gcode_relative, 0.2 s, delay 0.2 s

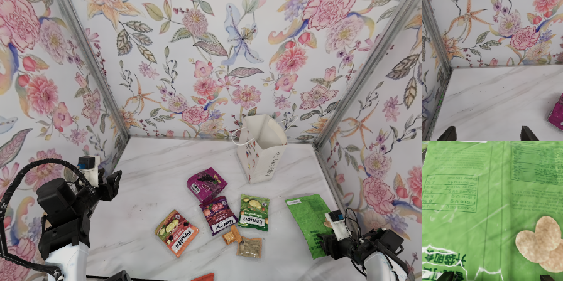R 214 -396 72, 62 22 -75, 32 -95 -2, 62. L 298 376 300, 96 -8 -28, -8 -100 1, 58. Camera -44 23 834, 69 3 -72, 5 -100 0

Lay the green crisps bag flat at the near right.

T1 G91 G1 X-1.0 Y0.7 Z-11.2 A0.3 B0.1 C0.2 S59.6
T2 G91 G1 X0.0 Y0.0 Z0.0 A0.0 B0.0 C0.0 S57.1
